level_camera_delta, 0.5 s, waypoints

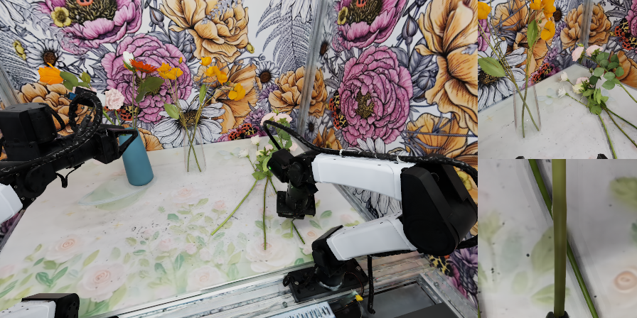R 160 565 509, 5 97 26, 99 -1 -12, 4. L -268 285 519, 52 14 84, 85 -3 -52, 45. Camera 633, 0 57 82, 100 0 0

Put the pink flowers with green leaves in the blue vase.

R495484508507501503496 L535471498496504504501
